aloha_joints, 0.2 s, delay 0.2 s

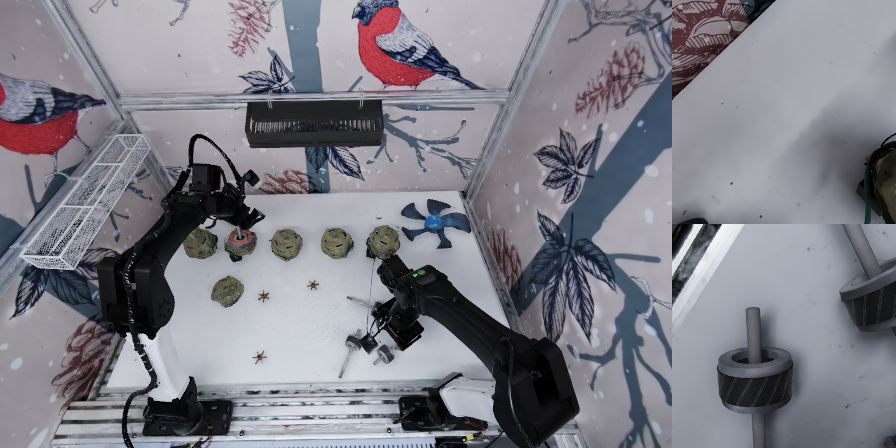R joints 27 72 50 -66 -11 -99, 159 -187 98, -8 18 -98, 82 58 4, 64. L joints -4 112 98 -34 23 37, 518 197 198, 58 -41 -70, -70 -69 -18, 91. Camera -121 -56 880, 64 0 -77, -2 -100 -1
[-0.067, 1.956, 1.717, -0.596, 0.394, 0.638, 0.98, 0.465, 1.263, 0.867, -1.150, -0.188, -1.721, 0.69]

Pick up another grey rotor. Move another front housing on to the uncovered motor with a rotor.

[-0.078, 2.123, 1.986, -0.989, 0.567, 1.048, 1.00, 0.405, 1.285, 0.855, -1.202, -0.289, -1.807, 0.69]
